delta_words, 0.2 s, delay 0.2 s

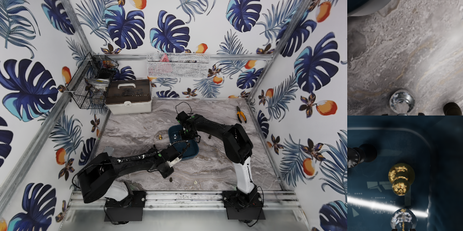R 91 837 476, -3 98 18, 97 -1 23, 11. L -37 848 273, 16 98 11, 57 0 -82, 28. Camera 887, 0 78 62, 100 0 0

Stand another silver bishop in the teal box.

R left 2 down 8 away 3 tipaway 1 tipleft 1 close 4 L right 3 down 5 away 3 tipaway 0
